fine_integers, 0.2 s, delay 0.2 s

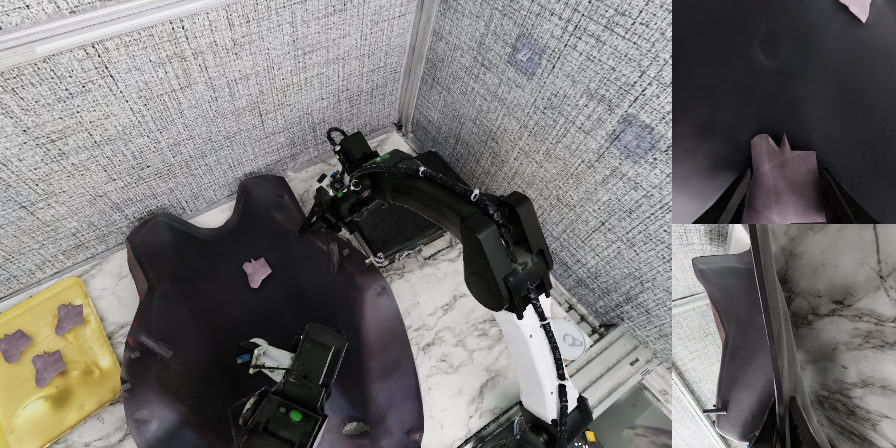R 516 -141 111, 18 80 -57, -39 -47 -79, 7. L 313 -37 74, 53 -27 -81, 54 -63 56, 51. Camera 152 -2 752, 46 -27 -85, -51 -86 -1
51551,-14092,11070,-21074,5421,296,748,31338,-3726,7364,24110,9917,5615,5052

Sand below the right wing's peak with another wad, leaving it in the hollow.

51549,-14131,11071,-21095,5415,301,124,31267,-8997,15410,22333,9871,4252,1116
